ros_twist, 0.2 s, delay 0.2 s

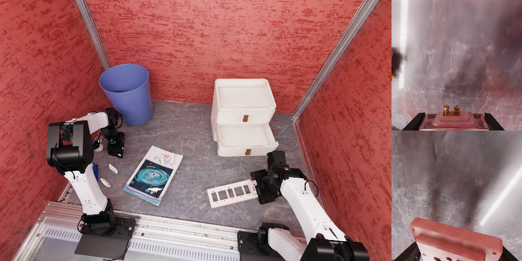R 193 -278 79, 20 13 -97, -92 -31 -24, 70. L 333 372 39, -2 -2 -100, 96 26 -3, 56. Camera -114 -32 821, 62 4 -78, 10 -99 2

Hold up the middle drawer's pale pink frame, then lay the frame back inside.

right_twist: {linear: {x: 0.000, y: 0.000, z: 0.031}, angular: {x: 0.03, y: 0.03, z: 0.02}}
right_gripper: {position: 0.054}
left_twist: {linear: {x: 0.004, y: -0.002, z: -0.018}, angular: {x: 0.00, y: 0.00, z: 0.00}}
left_gripper: {position: 0.015}
